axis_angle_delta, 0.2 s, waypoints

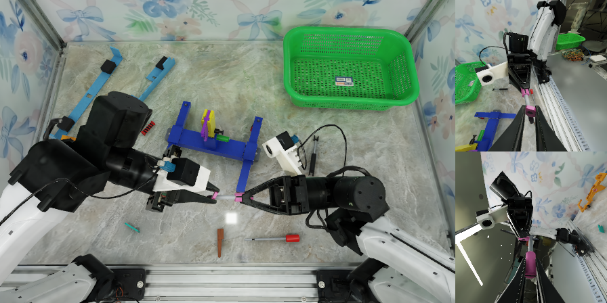R 139 -30 304, -12 97 19, 22 21 -95, 15. L 137 36 338, -19 -88 -43, -97 25 -8, 17. Camera -2 0 844, 39 1 -92, 0 -100 -1

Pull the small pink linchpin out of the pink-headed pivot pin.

right gripper: 0.0
left position: -0.1 -0.2 1.2; rotation: 0.90 0.39 0.18 0.1; gripper: 0.0
